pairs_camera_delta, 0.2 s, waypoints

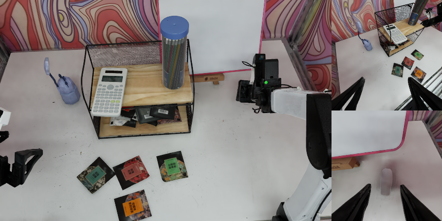R 280 -69 936, 5 -17 98, 100 5 -4, 61. L -313 73 606, 37 -27 89, 89 37 -25, 89. Camera 790, -1 -57 -82

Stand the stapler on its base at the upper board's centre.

R: position x=+4 y=-6 z=+24 rotation rx=+1.5 ry=+0.9 rz=+1.2 grip=-1 | L: position x=+0 y=+0 z=+0 rotation rx=+0.1 ry=+0.1 rz=+0.0 grip=-1
